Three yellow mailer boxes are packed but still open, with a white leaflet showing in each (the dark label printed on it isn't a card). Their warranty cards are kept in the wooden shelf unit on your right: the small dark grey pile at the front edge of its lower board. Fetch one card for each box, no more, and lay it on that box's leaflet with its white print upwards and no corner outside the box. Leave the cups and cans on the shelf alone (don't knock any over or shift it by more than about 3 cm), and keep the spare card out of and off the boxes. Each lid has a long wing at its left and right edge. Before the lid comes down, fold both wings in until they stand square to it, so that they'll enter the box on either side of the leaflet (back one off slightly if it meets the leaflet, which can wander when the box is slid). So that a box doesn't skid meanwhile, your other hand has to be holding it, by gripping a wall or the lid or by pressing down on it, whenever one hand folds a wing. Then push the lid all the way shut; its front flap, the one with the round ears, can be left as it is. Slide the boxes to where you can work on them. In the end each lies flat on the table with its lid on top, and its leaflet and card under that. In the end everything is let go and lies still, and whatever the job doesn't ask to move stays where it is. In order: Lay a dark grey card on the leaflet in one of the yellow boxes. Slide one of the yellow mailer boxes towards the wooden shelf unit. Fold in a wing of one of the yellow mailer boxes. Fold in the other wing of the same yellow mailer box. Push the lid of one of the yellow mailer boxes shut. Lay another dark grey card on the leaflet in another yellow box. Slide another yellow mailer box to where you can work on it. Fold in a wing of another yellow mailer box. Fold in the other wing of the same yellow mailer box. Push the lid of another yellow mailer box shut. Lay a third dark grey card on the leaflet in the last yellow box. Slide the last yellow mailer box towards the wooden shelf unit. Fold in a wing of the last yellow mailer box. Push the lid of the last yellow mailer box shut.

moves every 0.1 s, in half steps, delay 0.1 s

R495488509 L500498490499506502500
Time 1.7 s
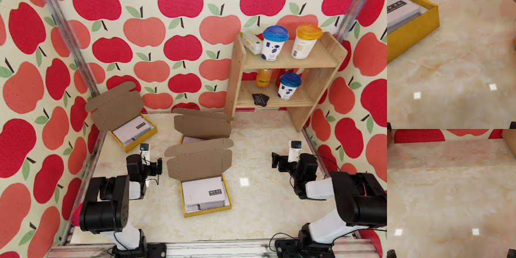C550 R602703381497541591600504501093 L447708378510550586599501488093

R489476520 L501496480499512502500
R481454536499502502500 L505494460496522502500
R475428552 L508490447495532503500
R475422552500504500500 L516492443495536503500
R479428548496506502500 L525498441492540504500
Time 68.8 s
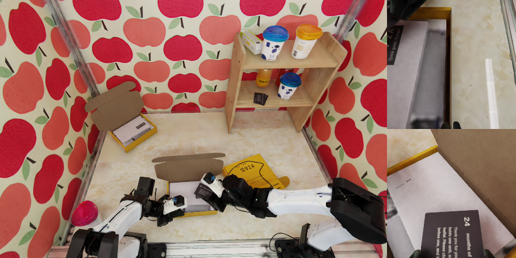C550 R509701332430560539551503586051 L488711315579561505508498400003

R472506508504488501500 L498506493
R474506510506490499500 L499506492504504501498
R475508511504490498500 L500504490
R479508513504490498500 L499504492
R484508510503492500500 L499504492
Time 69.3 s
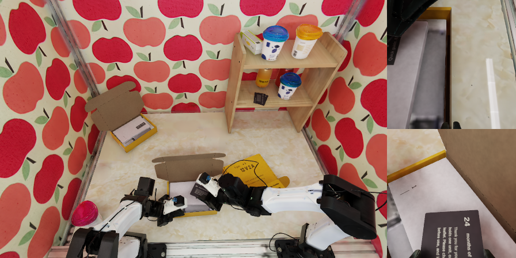C550 R505701333428559537547501588051 L488712316579561505507498400003

R490508510501494498500 L499504492
R492510506 L499504492
R494508508 L499502492
R495510506 L499502492
R496512507 L499500494
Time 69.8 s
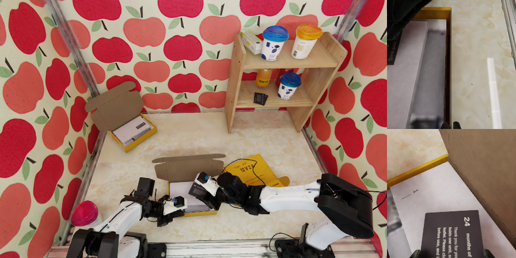C550 R504701333428559536545501589051 L488712315579561505507499400003

R496508505 L499500494
R497504503 L501500496
R496498502
R497496500
hold
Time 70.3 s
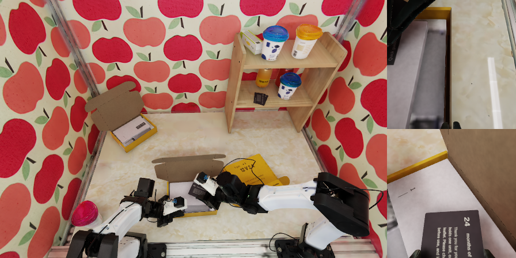C550 R504703334428560535544500590051 L488712315579561506507500400003

hold
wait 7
R499506502
R496510505
R491522508
R487532513
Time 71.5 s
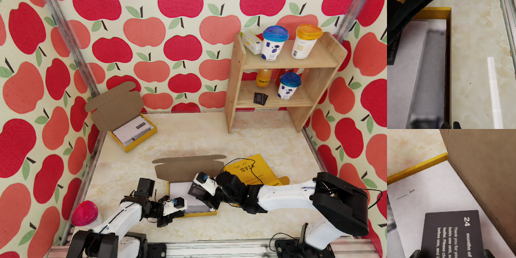C550 R503703334428560535544500590051 L488712315579561505506500400003

R482534516
R480530518
R481516513
R487510510
R493508505
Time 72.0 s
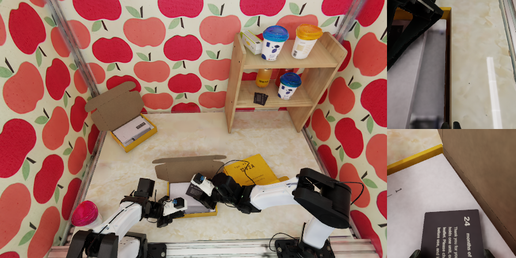C550 R501709337428560535544501590051 L488712315579561505506500400003

R497506503
R499506502500500500519
R499506502500500500519
R500506503500500500512
R500506503
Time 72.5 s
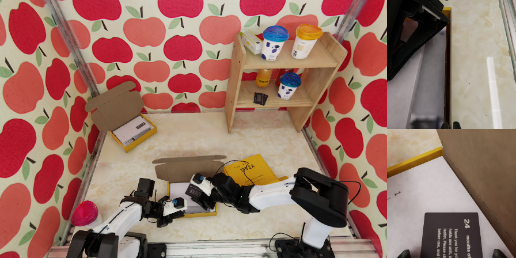C550 R500710337427559535544501590069 L488712315579561505506500400003

R502506501
R500504500
R504498498
R505490497
R514474493
R522456489
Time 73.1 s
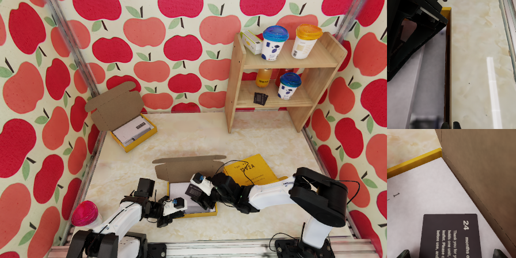C550 R500710337427559535544501590069 L488712315579561505506500400003

R539446481497500500500
R554446475495500503500
R576468467489500504500
R590490460483498502500
R594496461480498502500
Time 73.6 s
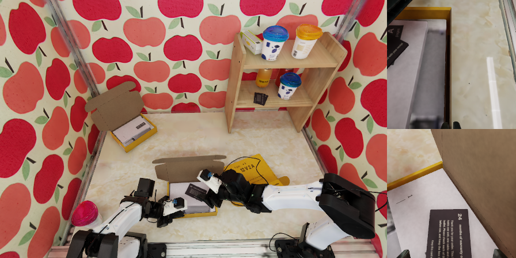C550 R507699335425556536544503590069 L488712315579561505506500400003

R592492464478496505500
R590490473475494508500
R590494478471492510500
R587502489467488509491
R582506492464484509491
